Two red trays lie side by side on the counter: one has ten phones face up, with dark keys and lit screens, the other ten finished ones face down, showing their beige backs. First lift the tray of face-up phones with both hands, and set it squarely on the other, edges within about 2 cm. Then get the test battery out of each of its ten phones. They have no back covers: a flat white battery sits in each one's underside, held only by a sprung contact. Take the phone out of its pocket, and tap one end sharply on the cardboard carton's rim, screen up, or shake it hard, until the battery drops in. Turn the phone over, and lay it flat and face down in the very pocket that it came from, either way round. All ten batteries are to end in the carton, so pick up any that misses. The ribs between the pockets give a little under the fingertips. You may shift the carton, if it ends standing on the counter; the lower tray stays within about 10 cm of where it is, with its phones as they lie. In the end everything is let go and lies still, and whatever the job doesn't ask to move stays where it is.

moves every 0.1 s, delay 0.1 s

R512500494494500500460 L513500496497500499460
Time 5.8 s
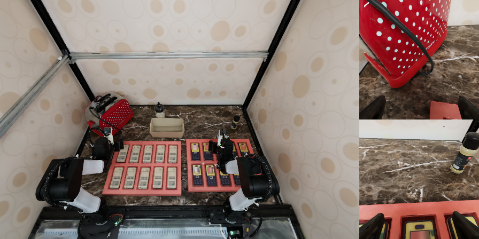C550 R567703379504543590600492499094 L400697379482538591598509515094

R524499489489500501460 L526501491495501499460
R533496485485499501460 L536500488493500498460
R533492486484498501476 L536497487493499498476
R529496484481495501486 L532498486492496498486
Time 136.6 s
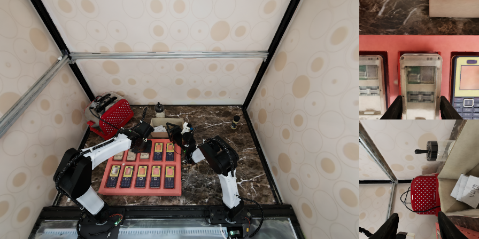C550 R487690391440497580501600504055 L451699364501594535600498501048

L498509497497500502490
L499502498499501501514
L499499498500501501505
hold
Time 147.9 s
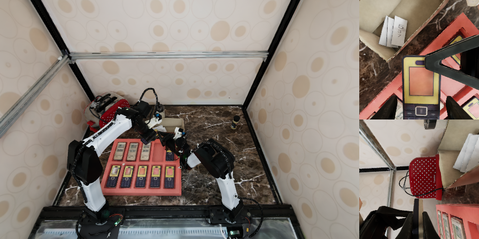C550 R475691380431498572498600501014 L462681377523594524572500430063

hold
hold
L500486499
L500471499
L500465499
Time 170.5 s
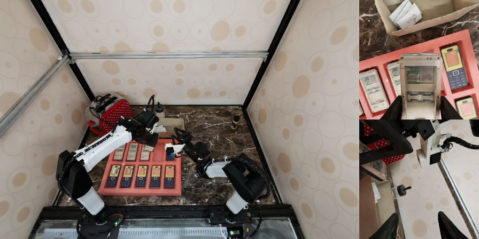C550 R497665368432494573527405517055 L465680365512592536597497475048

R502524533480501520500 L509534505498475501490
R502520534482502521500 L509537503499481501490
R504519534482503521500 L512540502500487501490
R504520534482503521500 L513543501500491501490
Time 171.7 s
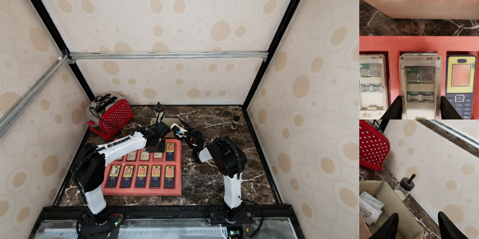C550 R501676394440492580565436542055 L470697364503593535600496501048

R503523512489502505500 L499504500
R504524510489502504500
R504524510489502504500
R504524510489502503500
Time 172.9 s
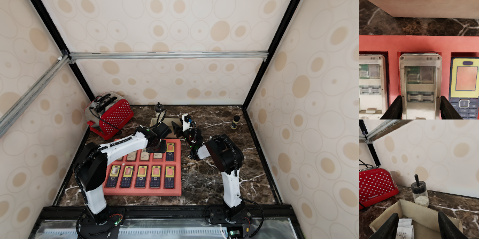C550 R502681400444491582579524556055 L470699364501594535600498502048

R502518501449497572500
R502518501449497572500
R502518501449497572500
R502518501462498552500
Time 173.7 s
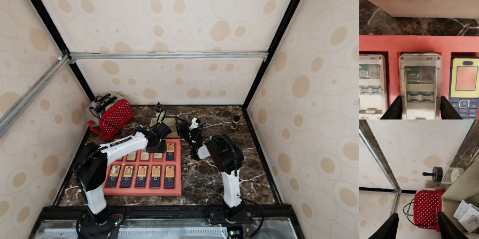C550 R500685399449492586502599511055 L470699364501594535600498502048

R502517501493501500500
R502516501495501499500
R502513501496501499500
R502509500
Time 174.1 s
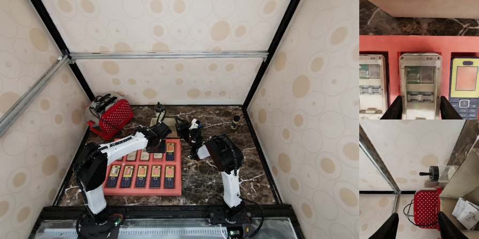C550 R500688399449495586500600506055 L470699364501594535600498502048

R502503500
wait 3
L500499499
L499506498498501501490
L499513497496501503490
L499513498496501503490
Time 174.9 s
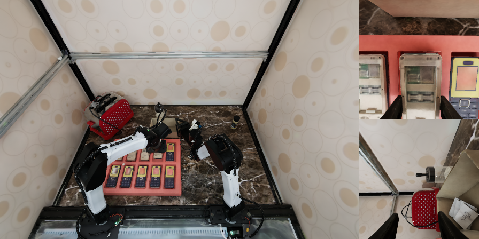C550 R501690400450497587501600504055 L470699364501594535600498502048

L499511498497500502490
L500507499498500501514
L500503499499500501505
L500503499
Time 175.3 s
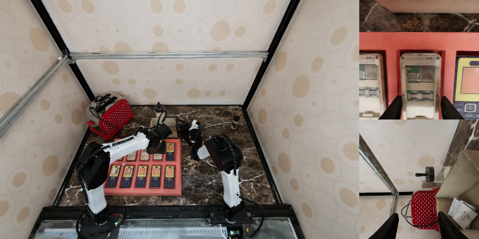C550 R501690399450497587501600504055 L470701364499594533600500502053

L500503499499501501495
L500503499
L499503499
L499503499
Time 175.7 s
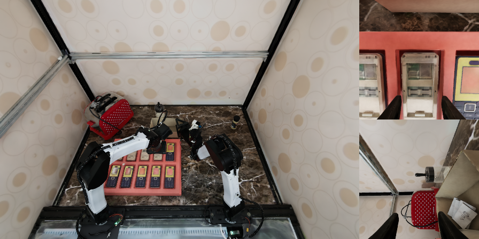C550 R501690399450497587501600504055 L470701364499594533600500502052

L499490500
L499476500
L512476500
L525481501501500499500
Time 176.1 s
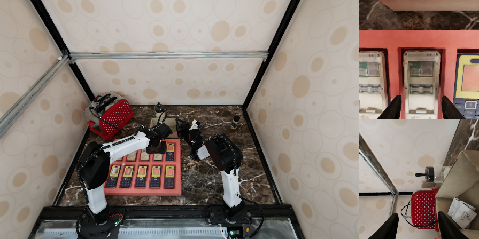C550 R501690399450497587501600504055 L470699364498595532600501501052

L521491498
L519499497499498500509
L515499499500497500509
L518496502501496499506
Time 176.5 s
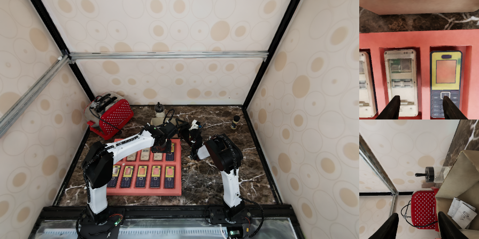C550 R501690399450497587501600504055 L478697363500595532600501499058

L515494503502497498500
L512497503502497499500
L508499503502497500500
L509500504502497500500
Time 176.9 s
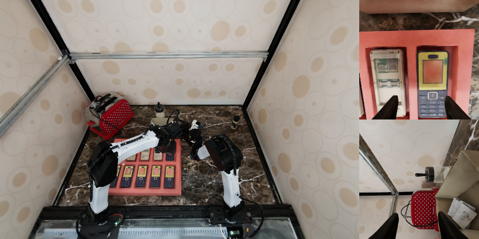C550 R501690399450497587501600504055 L483697363500595532600500499061

L509500503502497500500
L508499504502497499500
L508498504502497499500
L508498504502497499500
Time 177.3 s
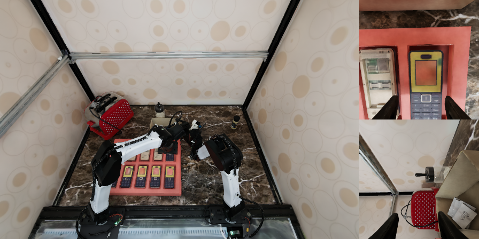C550 R501690399450497587501600504055 L485699362500595531600500499061

L506497505502497499500
L503496504502497499500
L501495504502497499500
L501495505502498499500
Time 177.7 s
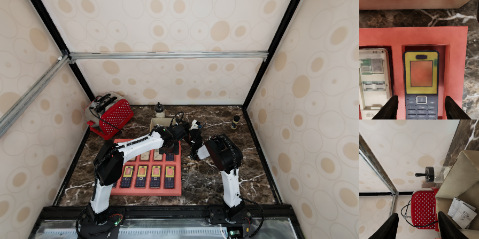C550 R501690399450497587501600504055 L487700362500595531600500500061

L501495504502498499500
L501494505502498499500
L501495504502498499500
L500496503
L499498502
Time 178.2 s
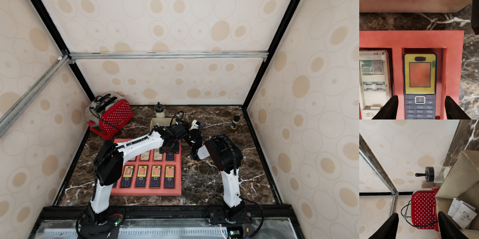C550 R501690399450497587501600504055 L487699363500595533600499501061

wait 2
L500503500
L500507499
L500512499
L499517498
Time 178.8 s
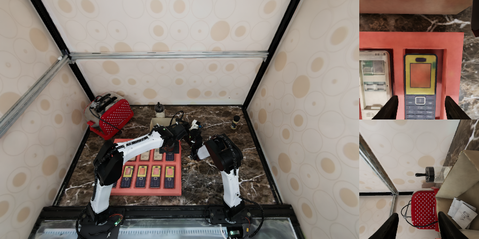C550 R501690399450497587501600504055 L487699363500594533600499502061

L499521498
L500523499
L501522500
L501523500
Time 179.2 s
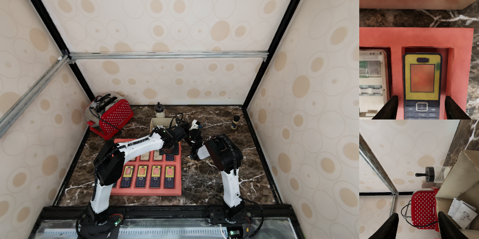C550 R501690399450497587501600504055 L487702363500594533600500502061

L501531500
L502539499
L503538499498501499477
L503536499497501499477
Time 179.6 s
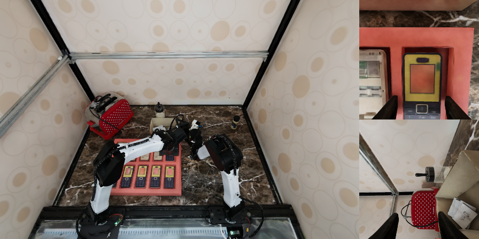C550 R501690399450497587501600504055 L487703363499593537600500501056

L504521499496501499486
L501507499495500500490
L502504499495500499490
L502492498495500499490
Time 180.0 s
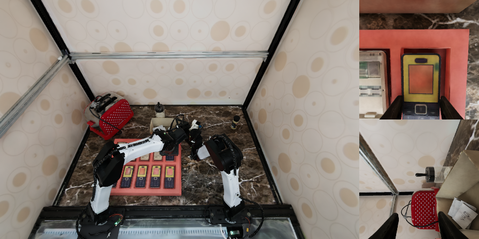C550 R501690399450497587501600504055 L487702363499593537600501501048

L501478498496500499490
L501466498497500499490
L493462501497502499490
L484464502497503500490
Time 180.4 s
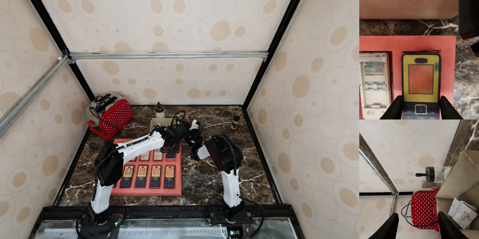C550 R501690399450497587501600504055 L489695364500593536600500501048

L478475502496510501490
L479479502498518500490
L479480504499524498490
L478481505500527498490
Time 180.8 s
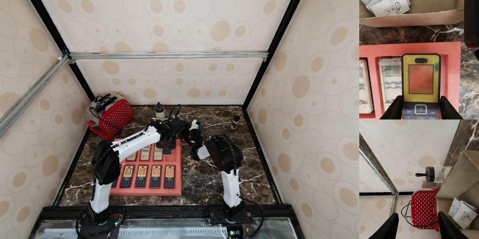C550 R501690399450497587501600504055 L483691366499594533600503495048

L478482509501529497490
L479483512501530496490
R489500493500497500500 L480484511501531496490
R477500485500494499500 L481483511502531496490
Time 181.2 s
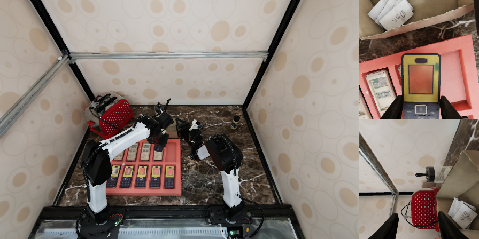C550 R501690399450497587501600504055 L474688370505595530596503473048

R469500479500492500500 L482483510502532496490
R462500475501491500500 L482482510503532495490
R463501475500490500500 L482482510503532495490
R466501476500491499500 L481481509503532495490
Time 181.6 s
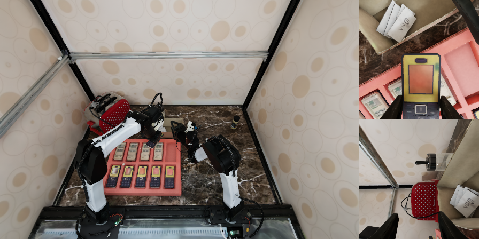C550 R492690394443497582501600505055 L466686375512596527587503451048

R478502484500494499500 L490483503503525496490
R479503485500494499500 L500483500503518495490
R480502486500495499500 L507483498503513495490
R479502484500495499500 L509483497503509494490
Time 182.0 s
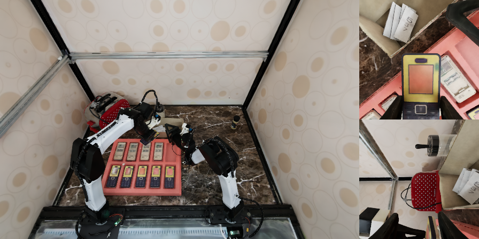C550 R485689389438496578500600505055 L460686378516596523577502436048

R483502487500496499500 L508484498503506494490
R486503490500497499500 L508486498503505494490
R488503492500497499500 L506487499503504495490
R488503491500497499500 L505489500502502496490
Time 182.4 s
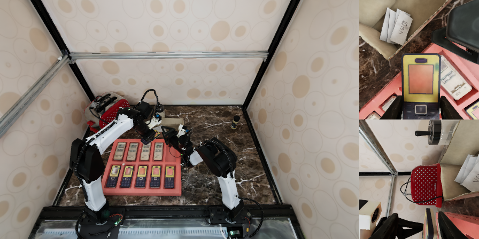C550 R480689385435496575500600505055 L461684377520595523573501432048

R488503491500497499500 L503495501
R488503491 L502499502
R489503492500497499500
R490503492
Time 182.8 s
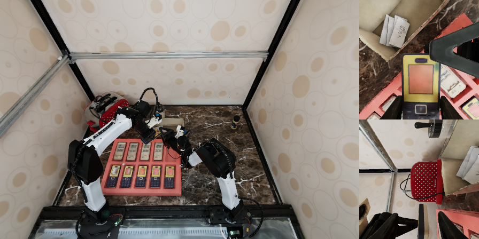C550 R477689383432496574500600505055 L462681377523594523572499431048

R491503494
R493503496
R495503497
R497503499
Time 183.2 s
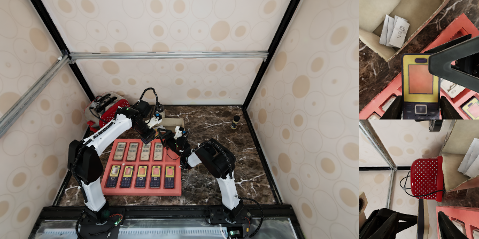C550 R476689381431496572500600505055 L462681377523594524572499431048

R497503499
R497503499
R498503499
R499503500
R500502501
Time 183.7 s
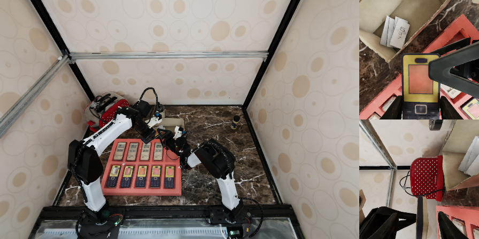C550 R475689381431496572500600505056 L462681377523594524572500431048

R500503501
R499502501
R499502501
R499502501
R499502501
R499502501
R499502501
R500502501
R500503500
R500503500
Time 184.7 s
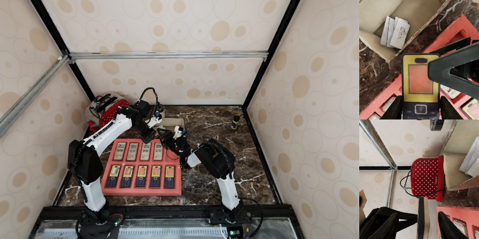C550 R475689381431496573500600506056 L462681377523594524572500431048

R500503500
R501505502497499501488
R503506503495499502488
R503504503496499502477
R502502502497499502483
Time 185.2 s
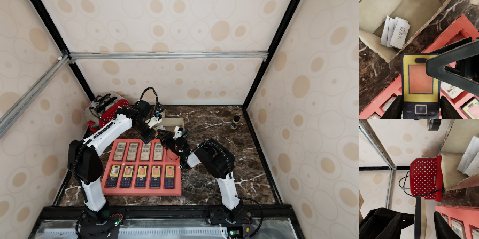C550 R475690381431497573501600504040 L462681377523594524572500431048

R501501501498499502492
R501500501
hold
hold
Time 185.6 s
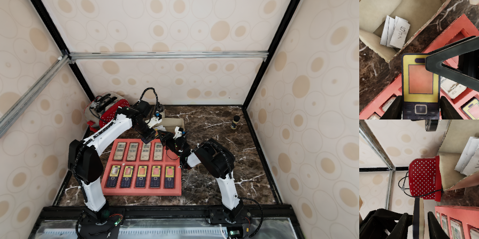C550 R475691381431498573500600503028 L462681377523594524572500431048

hold
hold
R500499500500499501472
R500499500500500500472
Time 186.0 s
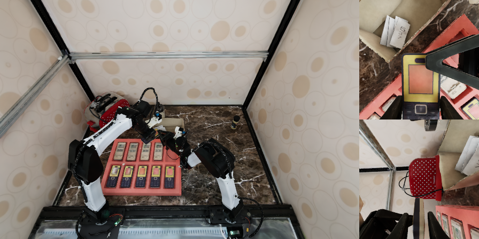C550 R475691381431498572499600501021 L462681377523594524572500431048

R500499500500500500487
R500499500501500500487
R500499500501500500487
L500500499500500500517
L500500499500501500517
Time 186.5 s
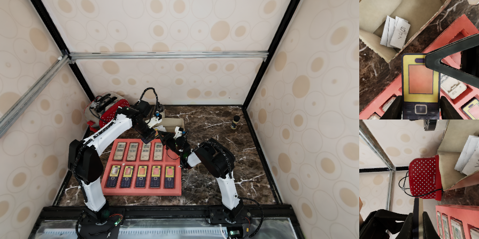C550 R475691381431498572499600501014 L462681377523594524572500431050

L500500499500500500513
hold
R500498500
R500498500
R500498500 L499485499
R500498500 L499470499
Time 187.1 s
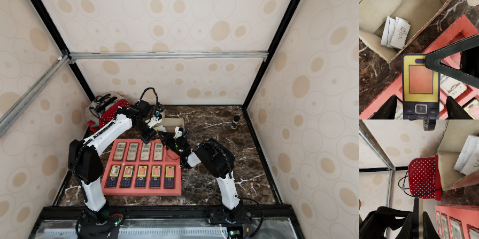C550 R475691381431499572499600501014 L462681377523594524572500431064

R500498500 L499463499
R500498500 L487467496500499499500
R500498500 L475477492499497499500
R500498500 L473487491498497499500
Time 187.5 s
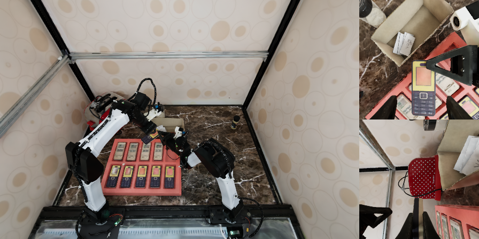C550 R475691381431499572499600501014 L462668380526592530573502432064

R502498511497504500490 L471475493502497496500
R504498522495508500490 L472467492505498494500
R504499524494508499490 L478470491504500494500
R506503529491510499490 L476469493505500494500
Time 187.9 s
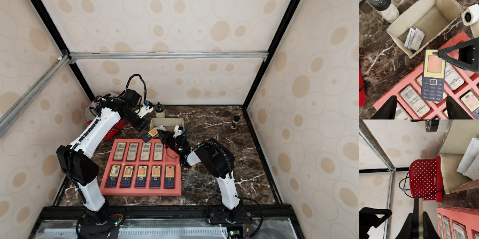C550 R475689384432498573499600502014 L453662381526590535578501437064

R508511531488511498490 L476470494505500494500
R507513527488510498490 L480473495505500494500
R508515530487512497490 L489478494504501496500
R509517532486513497490 L498484492503503497500
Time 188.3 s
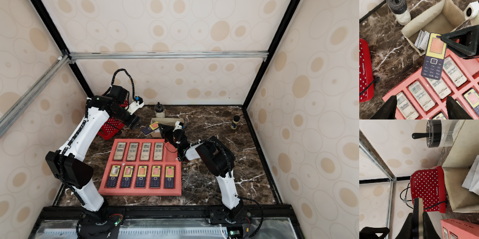C550 R476688392438502579499600497014 L444655381529587540581501441064

R507516525489511498490 L502489492501504498500
R509517525489511498490 L502492492501504499500
R509519523488511498490 L502492492501504499500
R508517524489511498490 L502493493501503499500
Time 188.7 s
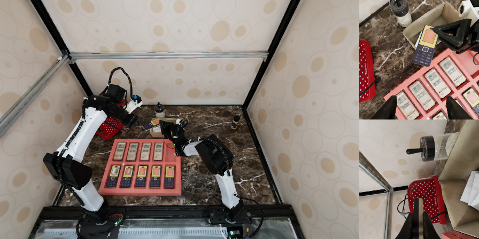C550 R476690400446509584500599490014 L444654381530587540580500441064

R508512518491508498490 L501493494501503499500
R508512515492507498490 L501494495
R507512513492507499490 L501497498
R506512513493507499490
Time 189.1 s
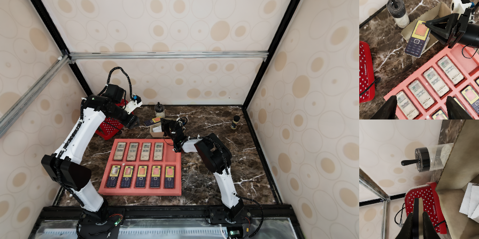C550 R477691405451514586500599484014 L444652379531586540579500438064

R505511512493507499490
R506510511493506499490
R506509511494506499490
R507508511494506499490
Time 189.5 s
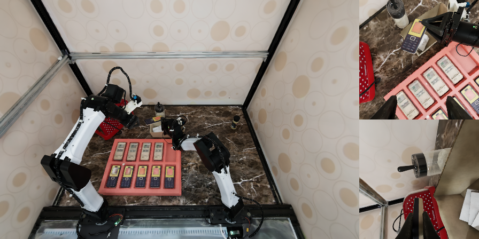C550 R477693408455518587500598481014 L444652379532586540578500438064

R506508509495506499490
R505508506495505500490
R505507504496504500490
R504506503496503500490
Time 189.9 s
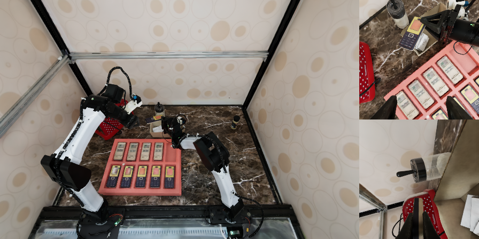C550 R478694410457520588500598479014 L444652379532586540578500438064

R504504502497503500490
R504504503508497479490
R503503502519492459490
R503502502528487441490
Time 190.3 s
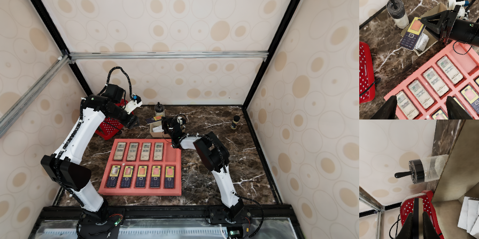C550 R479694410458521588508598481014 L444652379532586540578500438064

R502501501532484432490
R501501501514493469490
R501501500495503507490
R505510499477511537490
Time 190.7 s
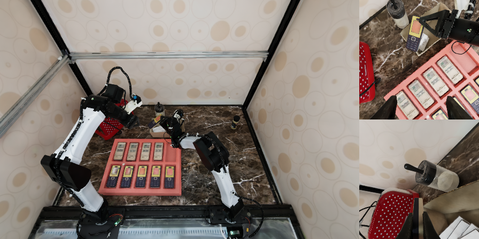C550 R479692412456517588548588506014 L444652379532586540578500438064

R505509499469515555490
R504506499486507524490
R503505499504498487490
R502505499520490456490
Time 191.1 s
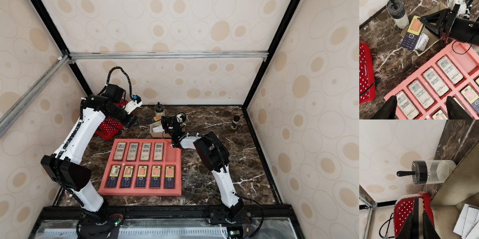C550 R479693411458520589518597486014 L444652379532586540578500438064

R502505499528485439490
R502504499512494472490
R502504499494503509490
R505511498477511538490
